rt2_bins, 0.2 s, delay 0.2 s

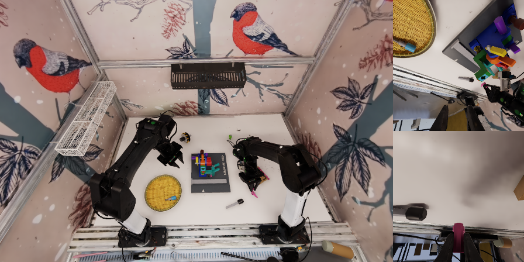R 189 -204 59, -49 -16 -86, 30 -95 0, 10. L 248 141 216, -11 -41 -90, 72 -66 21, 22. Camera -119 63 883, 64 0 -77, -2 -100 -1

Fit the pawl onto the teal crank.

0 133 134 143 111 107 139 255 128 128 128 128 128 128 193
